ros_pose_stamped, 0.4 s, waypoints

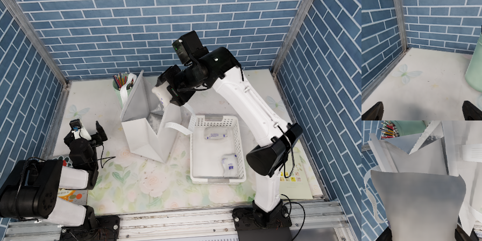R 347 13 333, 27 61 -75, -50 -57 -65, 60. L 358 348 133, 94 31 -16, 31 -95 -1, 92. Camera -113 -20 860, 55 -2 -83, -6 -100 -1
right_pose: {position: {x: 0.3472, y: 0.0131, z: 0.3325}, orientation: {x: -0.886, y: 0.296, z: -0.036, w: 0.355}}
right_gripper: {position: 0.0597}
left_pose: {position: {x: 0.3581, y: 0.3483, z: 0.1325}, orientation: {x: -0.751, y: -0.115, z: -0.641, w: 0.107}}
left_gripper: {position: 0.0922}

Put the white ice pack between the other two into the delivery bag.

right_pose: {position: {x: 0.3650, y: 0.0341, z: 0.3339}, orientation: {x: -0.874, y: 0.310, z: -0.057, w: 0.369}}
right_gripper: {position: 0.0188}
left_pose: {position: {x: 0.3581, y: 0.3483, z: 0.1326}, orientation: {x: -0.751, y: -0.115, z: -0.641, w: 0.107}}
